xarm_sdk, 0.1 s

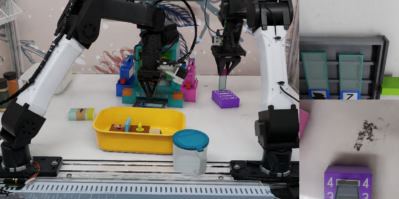R 458 -256 108, 25 6 -97, 23 -97 0, 26. L 329 -5 75, 1 0 -100, -98 17 -1, 36. Camera -704 -27 467, 93 2 -37, 3 -100 0
right.set_servo_cartesian([457.9, -255.8, 107.8, 179.9, -15.1, 13.5])
right.set_gripper_position(229)
left.set_servo_cartesian([328.9, -4.8, 75.4, -179.2, 0.1, -100.0])
left.set_gripper_position(322)

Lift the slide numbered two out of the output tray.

right.set_servo_cartesian([459.8, -255.6, 106.7, 179.9, -15.7, 13.4])
right.set_gripper_position(170)
left.set_servo_cartesian([329.0, -4.7, 75.4, -179.2, 0.1, -99.9])
left.set_gripper_position(311)
